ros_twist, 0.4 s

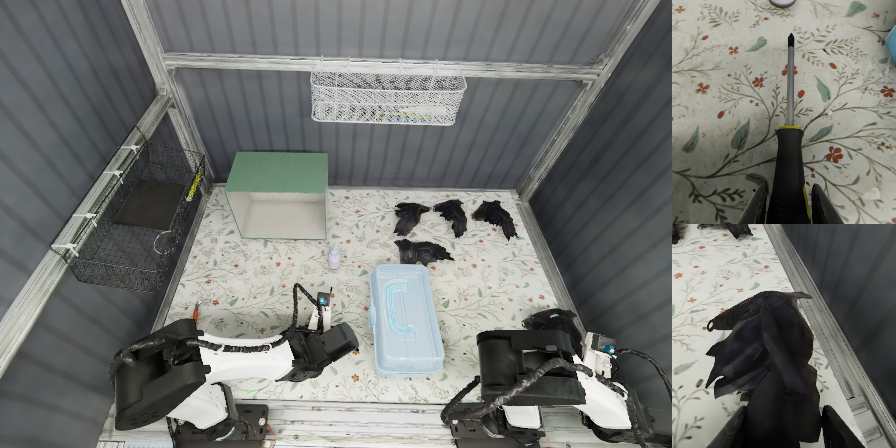R 109 -496 97, 79 -31 -53, -32 -95 7, 45. L 201 82 47, 66 -11 -74, -16 -99 1, 26. Camera -114 58 877, 62 -1 -78, -1 -100 1

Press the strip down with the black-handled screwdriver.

right_twist: {linear: {x: 0.004, y: 0.022, z: -0.058}, angular: {x: 0.16, y: -0.03, z: -0.01}}
right_gripper: {position: 0.034}
left_twist: {linear: {x: -0.001, y: 0.002, z: 0.001}, angular: {x: 0.00, y: 0.00, z: 0.00}}
left_gripper: {position: 0.020}
